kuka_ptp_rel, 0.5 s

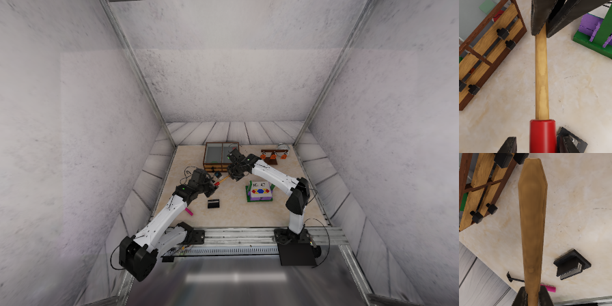R joints 48 110 105 -59 -5 99, 305 50 196, 23 39 -89, -72 -55 -42, 10. L joints -27 58 48 -38 12 25, 244 144 189, 49 -48 -73, -79 -59 -15, 35. Camera -117 59 902, 65 -1 -76, -1 -100 0

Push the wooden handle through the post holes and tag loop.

R: GRIP(0.0)
L: PTP_REL {A1 -0.07, A2 -0.08, A3 0.00, A4 -0.04, A5 -0.14, A6 -0.07}
L: GRIP(31.9)
